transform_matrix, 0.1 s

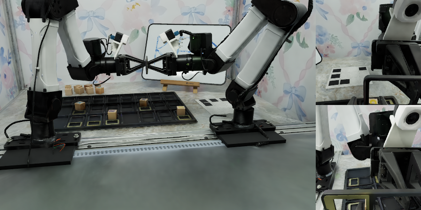R 163 -26 201, 14 99 -5, 99 -14 -2, 11. L 222 -5 195, -14 -99 5, -99 14 3, 25. Camera -756 90 373, 93 -15 -32, -16 -99 0
right matrix: 0.023 0.990 0.140 0.163 0.043 -0.141 0.989 -0.026 0.999 -0.016 -0.045 0.201; gripper: 0.011
left matrix: 0.037 -0.990 -0.135 0.222 0.042 0.137 -0.990 -0.005 0.998 0.031 0.046 0.195; gripper: 0.025

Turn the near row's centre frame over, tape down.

right gripper: 0.000
left matrix: 0.035 -0.990 -0.136 0.221 0.049 0.137 -0.989 -0.015 0.998 0.028 0.053 0.196; gripper: 0.020
